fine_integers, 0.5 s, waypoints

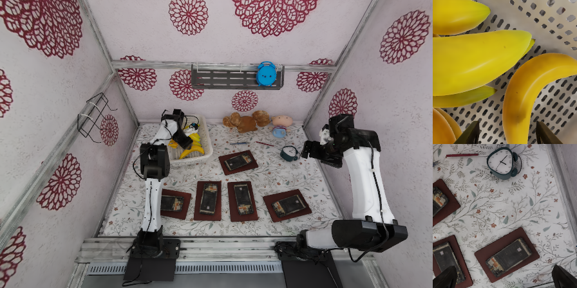R 290 -338 287, 39 -5 -92, -29 -96 -7, 91. L 519 235 66, 18 -20 -96, -69 -72 2, 56. Camera -135 67 876, 64 -1 -77, 1 -100 2
29044,-33806,28737,-30277,4685,-6273,9120,51945,23529,6560,27854,-11217,3649,5576

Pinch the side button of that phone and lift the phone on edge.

29037,-33805,28749,-30278,4684,-6269,9180,51860,22772,18080,27818,-11615,6482,9146
